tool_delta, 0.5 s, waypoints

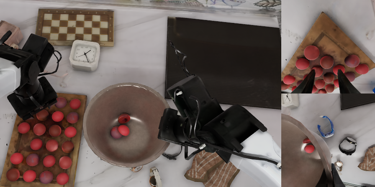R 122 704 241, -27 92 30, 94 32 -15, 8. L -203 802 319, 0 100 -1, 80 1 60, 46. Camera 863, 8 90 42, 100 -8 0

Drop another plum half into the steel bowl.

R500500500500500500492 L499500529500500500482
